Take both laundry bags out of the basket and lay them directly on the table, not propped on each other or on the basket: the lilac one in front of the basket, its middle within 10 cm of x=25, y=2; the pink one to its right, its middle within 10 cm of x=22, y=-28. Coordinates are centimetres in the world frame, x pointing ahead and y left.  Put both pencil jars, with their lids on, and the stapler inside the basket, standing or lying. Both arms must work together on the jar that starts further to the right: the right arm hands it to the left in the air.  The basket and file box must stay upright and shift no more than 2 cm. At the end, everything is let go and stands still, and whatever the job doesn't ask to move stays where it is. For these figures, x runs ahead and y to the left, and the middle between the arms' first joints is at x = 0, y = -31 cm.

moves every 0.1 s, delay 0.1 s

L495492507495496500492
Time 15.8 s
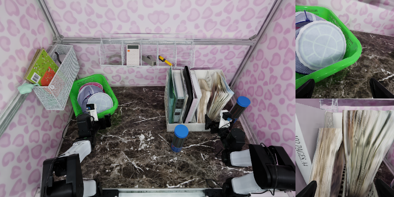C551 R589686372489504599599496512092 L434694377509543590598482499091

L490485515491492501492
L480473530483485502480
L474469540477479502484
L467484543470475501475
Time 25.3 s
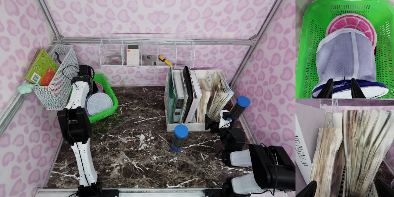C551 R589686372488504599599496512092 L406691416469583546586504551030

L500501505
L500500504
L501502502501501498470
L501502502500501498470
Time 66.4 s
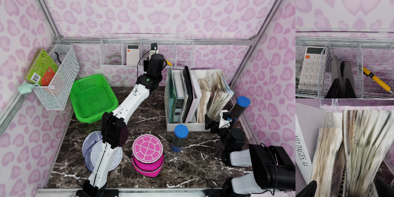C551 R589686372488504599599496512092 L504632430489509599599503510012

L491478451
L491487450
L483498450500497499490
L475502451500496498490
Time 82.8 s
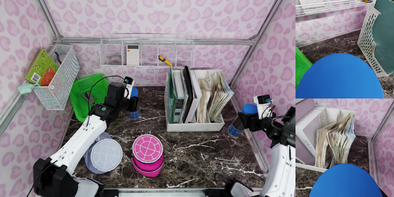C551 R604654350477549584596495529064 L474658382524557579595501470062

R412503479495462505490 L436494547500483501490
R415501482495463505490 L435493547500483501490
R419501484495465504490 L434492548501482501490
R423499486495467504490 L433492548501482501490
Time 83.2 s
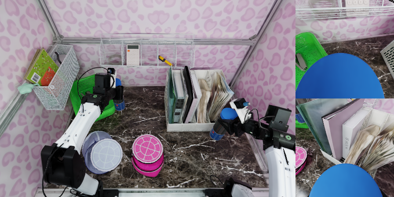C551 R580655347450550570580496560064 L455659397509558581599501489062

R425498488495468503490 L433493547501481501490
R427496491496470503490 L431493548501480500490
R430496494496471502490 L432502545500479500490
R432496496497473501490 L433512541499479500490
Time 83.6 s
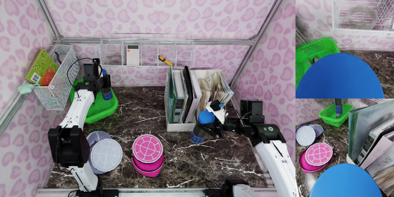C551 R552655342424551542548499588064 L431658417491556583599501511062

R433496498498473501490 L454541524498485500490
R432497498498473501490 L474564510498490500490
R433497498498473501490 L490571500498495500490
R432497497499472501490 L495566501
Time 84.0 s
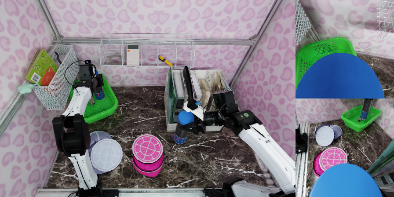C551 R531656342416552517520500598064 L420677421481560577597502522062

R432496495499471502490 L496540506504498500490
R432497492498470502490 L497522508507498501490
R433498490497469501490 L497504508507498501490
R435502487495468500490 L498504504504498500490
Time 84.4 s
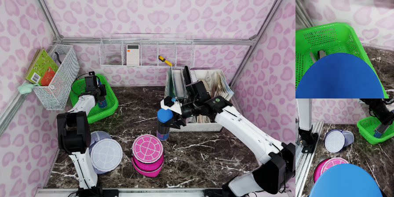C551 R508655345414551495492496600064 L420688422481558579597502522062

R445504484494471499490 L497503502
R455507481492474498490 L497504500
R476507478491482497490 L498505499
R492505478490488497490 L498506499
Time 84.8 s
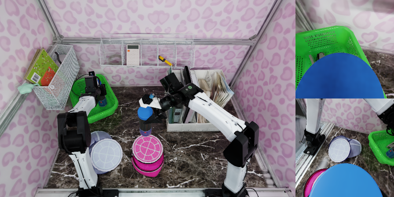C551 R490655347417551477469492595064 L420687423481556580597501523062

R503505478489493497490 L498506498498499500522
R503503482490495498490 L498506498498499500522
R501502484491496498490 L500503499499499500519
R501502485491496498490 L500506497
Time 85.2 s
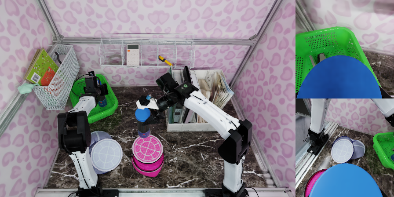C551 R490656345419552474466494594064 L419687423480555581597501524082

R501502487492497498490 L500507496497500500500
R500503490493497498490 L500508496496500500500
R500505493495498498490 L501508496496501500500
R500505497497499499490 L501508496496501500500
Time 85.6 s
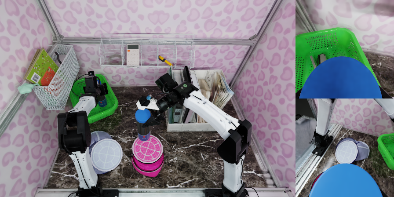C551 R490655342420551468463500593064 L419687423479555581597501525082

R501503499 L501506497
L501505498
L501503499
hold
